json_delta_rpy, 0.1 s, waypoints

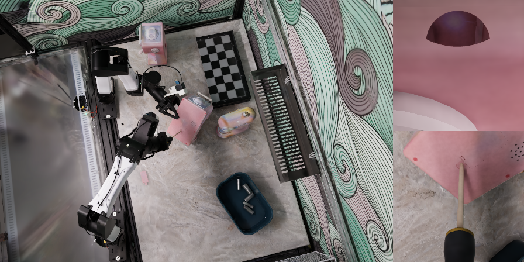R 258 26 212, 44 18 -88, 89 0 45, 24. L 318 159 110, 59 -79 -14, -43 -46 77, 46. Camera 343 -236 1417, 3 23 -97, 99 -13 0

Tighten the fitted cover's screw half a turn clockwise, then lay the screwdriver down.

{"right": {"position": {"x": -5.7, "y": -3.8, "z": 7.7}, "rotation": {"roll": -0.4, "pitch": -0.2, "yaw": -0.4}, "grip": 0.00}, "left": {"position": {"x": -1.4, "y": -3.3, "z": -1.9}, "rotation": {"roll": 0.0, "pitch": 0.3, "yaw": -1.0}, "grip": 0.02}}
